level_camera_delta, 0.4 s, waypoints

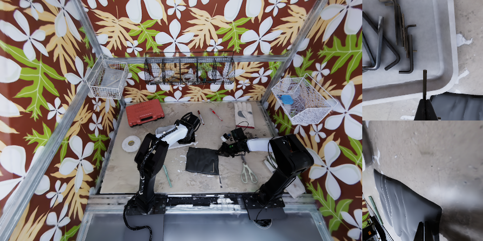R 216 875 406, -68 73 8, 73 68 -9, 0. L 18 826 469, 1 97 26, 100 -2 4, 3. Camera 892, -1 79 61, 100 2 0

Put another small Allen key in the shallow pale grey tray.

R506515497498501492500 L407497565502505500497
